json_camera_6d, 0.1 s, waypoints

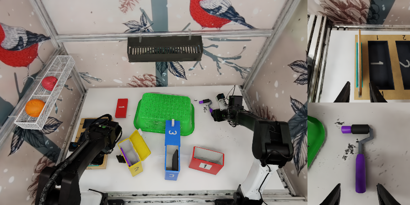R 378 65 1014, -15 0 99, 97 -19 15, 53. L -300 257 788, -63 50 60, -2 -78 63, 28. Camera 894, -3 -63 -78
{"right": {"position": [0.378, 0.065, 1.014], "rotation": [-0.188, -0.982, -0.031, 0.971, -0.190, 0.146], "gripper": 0.053}, "left": {"position": [-0.300, 0.257, 0.788], "rotation": [-0.776, -0.386, -0.499, -0.018, -0.777, 0.629], "gripper": 0.028}}

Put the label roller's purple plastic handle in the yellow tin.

{"right": {"position": [0.380, 0.074, 1.018], "rotation": [-0.199, -0.980, -0.023, 0.970, -0.201, 0.136], "gripper": 0.054}, "left": {"position": [-0.299, 0.255, 0.785], "rotation": [-0.786, -0.378, -0.489, -0.017, -0.778, 0.628], "gripper": 0.029}}
